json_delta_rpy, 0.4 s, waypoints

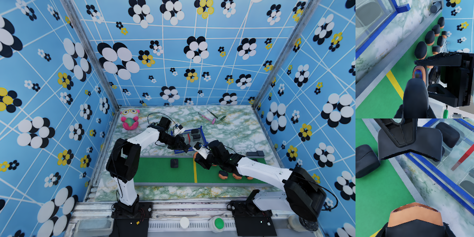R 248 -56 95, 42 56 -71, 81 -58 2, 52. L 289 23 134, -21 -84 -50, -27 -44 86, 24. Camera -112 64 893, 63 0 -77, -1 -100 -1

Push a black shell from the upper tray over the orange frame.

{"right": {"position": {"x": 6.6, "y": 15.4, "z": 17.4}, "rotation": {"roll": 5.2, "pitch": -1.9, "yaw": 0.0}, "grip": 0.42}, "left": {"position": {"x": -2.6, "y": -2.5, "z": 11.5}, "rotation": {"roll": -1.9, "pitch": 0.0, "yaw": 0.5}, "grip": 0.12}}
